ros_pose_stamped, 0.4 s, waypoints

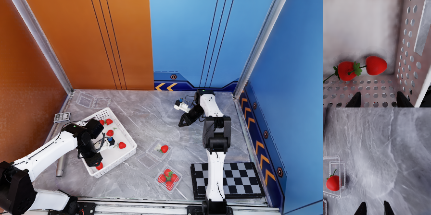R 432 -193 79, -11 58 -81, 72 -51 -47, 22. L 199 228 99, -3 1 -100, -76 -65 2, 45. Camera -141 -108 920, 64 3 -77, 3 -100 -1
right_pose: {position: {x: 0.4324, y: -0.1928, z: 0.0791}, orientation: {x: -0.867, y: -0.390, z: -0.070, w: 0.302}}
right_gripper: {position: 0.0222}
left_pose: {position: {x: 0.1987, y: 0.2277, z: 0.0988}, orientation: {x: 0.907, y: -0.421, z: -0.014, w: 0.002}}
left_gripper: {position: 0.0448}

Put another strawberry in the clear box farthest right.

right_pose: {position: {x: 0.4322, y: -0.1927, z: 0.0792}, orientation: {x: -0.868, y: -0.389, z: -0.070, w: 0.302}}
right_gripper: {position: 0.0217}
left_pose: {position: {x: 0.2009, y: 0.2294, z: 0.0853}, orientation: {x: 0.906, y: -0.423, z: -0.008, w: -0.001}}
left_gripper: {position: 0.0438}
